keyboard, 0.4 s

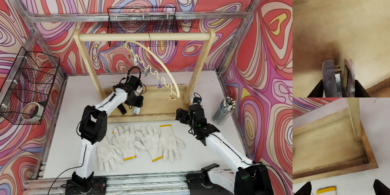R 211 850 463, -12 64 76, 95 30 -10, 93. L -57 927 566, 25 94 21, 93 -18 -32, 43. Camera 987, -1 83 55, 100 1 0

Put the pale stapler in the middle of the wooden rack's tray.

L> d3 f13 w1 x43
